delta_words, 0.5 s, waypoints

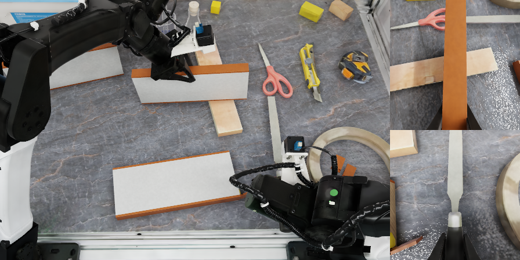R 193 685 263, 2 79 61, 100 -1 -2, 20. L -1 618 502, 63 78 1, 0 1 -100, 22. Camera 727, 2 87 50, 100 -2 0

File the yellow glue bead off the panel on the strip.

R right 4 down 27 away 4 tipaway 1 cw 2 tipleft 1 close 20 L left 11 down 26 near 10 tipnear 4 tipleft 4 close 22
